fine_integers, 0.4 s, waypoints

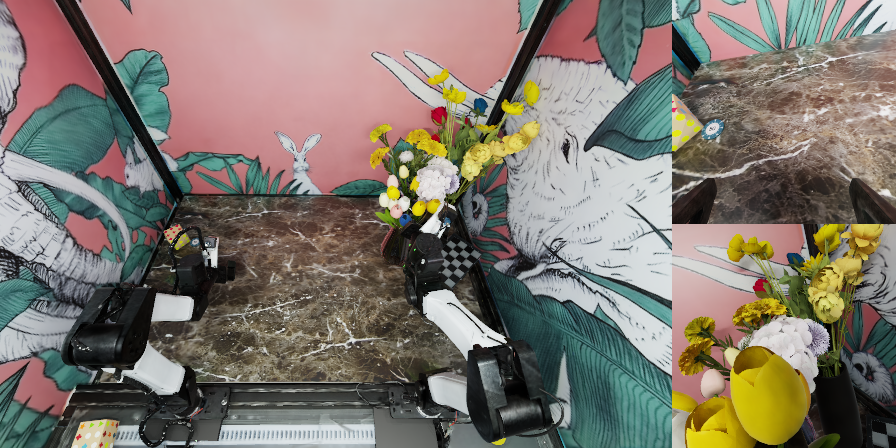R 401 -314 303, 94 -34 8, -30 -90 -32, 4. L 393 314 82, 90 5 -43, -2 -99 -17, 94. Camera -118 -53 882, 63 -2 -77, 0 -100 2
40087,-31444,30334,20059,-7081,22935,393,39342,31436,8183,-25455,1634,-15967,9380

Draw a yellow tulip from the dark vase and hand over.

37440,-33258,38695,19063,-7483,23570,0,39343,31437,8185,-25455,1633,-15967,9380
